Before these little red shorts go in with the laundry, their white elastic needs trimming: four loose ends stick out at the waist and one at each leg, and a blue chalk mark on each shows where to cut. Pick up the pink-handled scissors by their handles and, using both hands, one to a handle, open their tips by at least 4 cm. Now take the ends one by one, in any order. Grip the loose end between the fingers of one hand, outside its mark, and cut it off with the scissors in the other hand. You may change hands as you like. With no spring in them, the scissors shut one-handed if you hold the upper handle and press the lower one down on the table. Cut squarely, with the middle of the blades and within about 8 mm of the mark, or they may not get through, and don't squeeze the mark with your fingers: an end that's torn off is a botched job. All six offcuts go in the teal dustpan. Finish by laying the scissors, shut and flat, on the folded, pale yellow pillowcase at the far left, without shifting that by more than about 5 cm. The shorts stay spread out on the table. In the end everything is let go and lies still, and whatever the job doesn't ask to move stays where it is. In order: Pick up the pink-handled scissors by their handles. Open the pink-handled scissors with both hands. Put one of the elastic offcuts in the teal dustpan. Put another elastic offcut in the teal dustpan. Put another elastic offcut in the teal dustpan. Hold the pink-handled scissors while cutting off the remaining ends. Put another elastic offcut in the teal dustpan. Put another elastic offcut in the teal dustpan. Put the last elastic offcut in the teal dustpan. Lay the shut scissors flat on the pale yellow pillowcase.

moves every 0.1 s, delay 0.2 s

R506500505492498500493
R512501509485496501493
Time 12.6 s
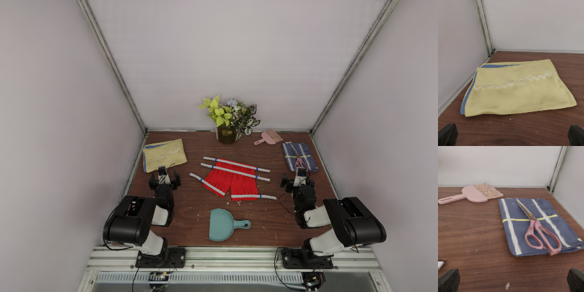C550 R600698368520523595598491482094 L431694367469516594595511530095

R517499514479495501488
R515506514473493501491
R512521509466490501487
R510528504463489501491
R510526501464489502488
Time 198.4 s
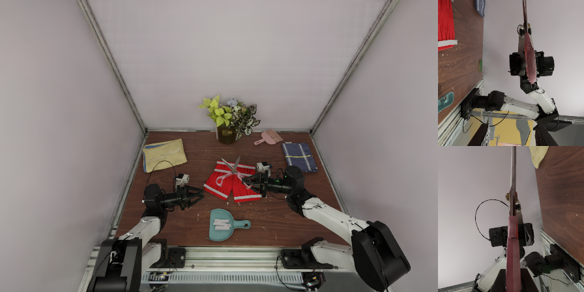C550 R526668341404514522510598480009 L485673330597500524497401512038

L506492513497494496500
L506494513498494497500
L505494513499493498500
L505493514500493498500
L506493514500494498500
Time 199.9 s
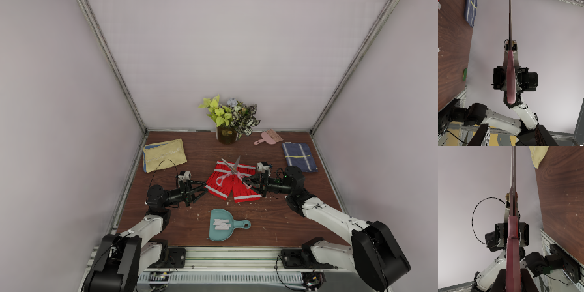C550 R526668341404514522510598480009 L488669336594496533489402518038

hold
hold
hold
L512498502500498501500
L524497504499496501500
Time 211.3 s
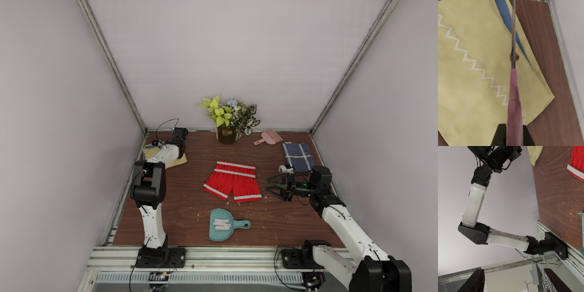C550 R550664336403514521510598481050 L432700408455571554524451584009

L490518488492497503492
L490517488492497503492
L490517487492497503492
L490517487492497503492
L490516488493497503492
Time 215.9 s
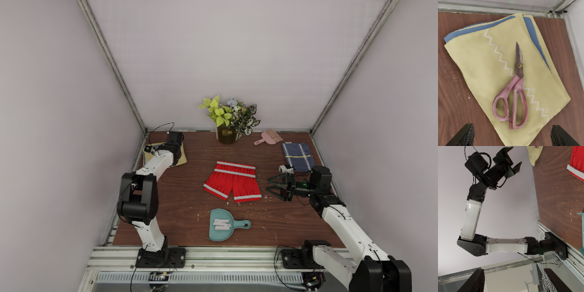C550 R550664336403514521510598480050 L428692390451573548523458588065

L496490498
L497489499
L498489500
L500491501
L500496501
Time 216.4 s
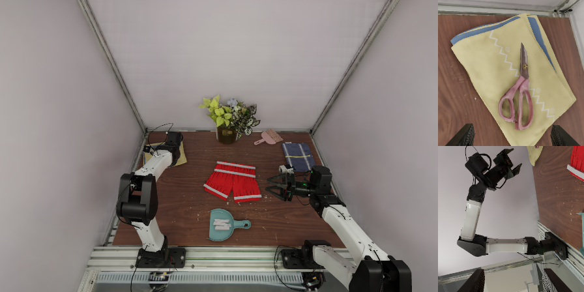C550 R550664336403514521510598480050 L427691389451574547523459588065

hold
hold
hold
hold
hold
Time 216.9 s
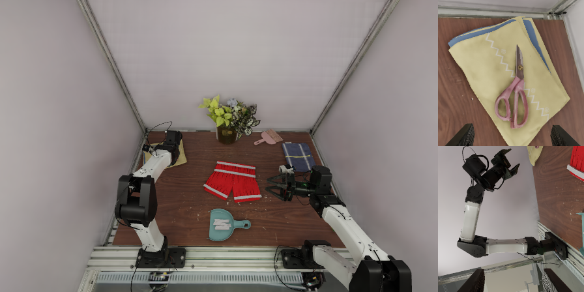C550 R550664336403514521510598480050 L427690390452573548523458588065

hold
hold
hold
hold
hold
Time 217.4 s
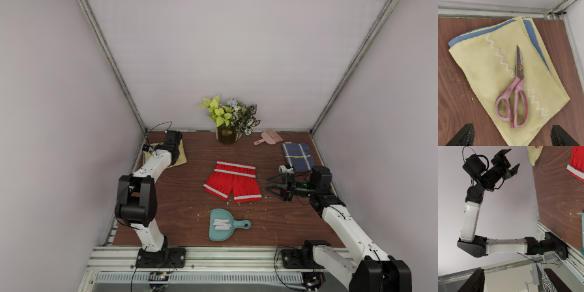C550 R550664336403514521510598480050 L427690390452573548523458588065

hold
hold
hold
hold
hold
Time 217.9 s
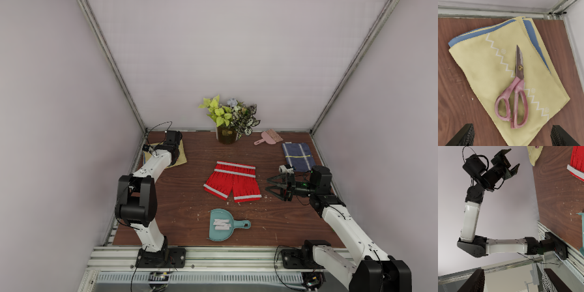C550 R550664336403514521510598480050 L427690390452573548523458588065

done
